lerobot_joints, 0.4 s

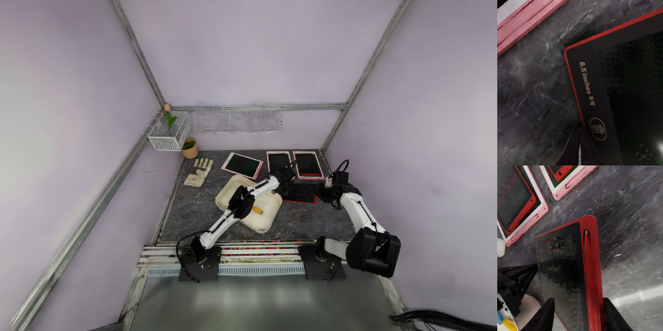R joints -15 70 48 -42 -17 24, 288 -329 126, 48 17 -86, -47 -78 -41, 45. L joints -53 152 138 -55 -3 -14, 363 -165 14, 23 -27 -94, -63 -77 7, 0. Camera -110 62 879, 63 -1 -78, -1 -100 0
{"right_j1.pos": -14.7, "right_j2.pos": 70.0, "right_j3.pos": 48.3, "right_j4.pos": -42.0, "right_j5.pos": -16.5, "right_j6.pos": 23.8, "right_grip.pos": 49, "left_j1.pos": -53.4, "left_j2.pos": 152.3, "left_j3.pos": 138.4, "left_j4.pos": -54.7, "left_j5.pos": -2.6, "left_j6.pos": -13.7, "left_grip.pos": 0}

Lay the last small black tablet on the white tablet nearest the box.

{"right_j1.pos": -23.7, "right_j2.pos": 76.3, "right_j3.pos": 47.5, "right_j4.pos": -39.4, "right_j5.pos": -40.3, "right_j6.pos": 16.5, "right_grip.pos": 48, "left_j1.pos": -54.6, "left_j2.pos": 154.4, "left_j3.pos": 137.7, "left_j4.pos": -54.5, "left_j5.pos": 0.1, "left_j6.pos": -13.5, "left_grip.pos": 0}
